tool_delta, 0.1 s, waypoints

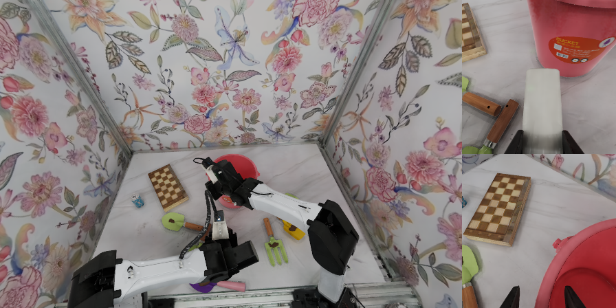R -101 647 442, -55 61 57, 72 0 69, 40. L -60 693 271, -10 57 82, 99 1 11, 33. Camera 822, -2 73 68, 100 3 0

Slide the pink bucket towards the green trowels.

R533503460499500500500 L500499500500500501467
